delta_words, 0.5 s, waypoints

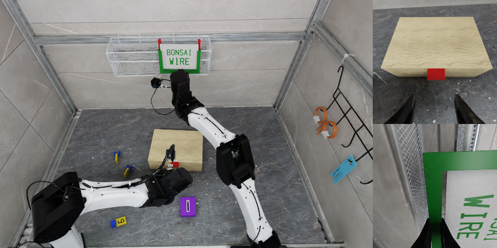R -30 551 762, 0 4 100, 2 -100 4, 15. L -64 773 416, 5 62 79, 100 0 -6, 55. Camera 885, -1 76 65, 100 1 0

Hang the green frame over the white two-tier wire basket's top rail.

R down 22 away 10 tipnear 2 tipright 2 close 15 L tipaway 0 open 1
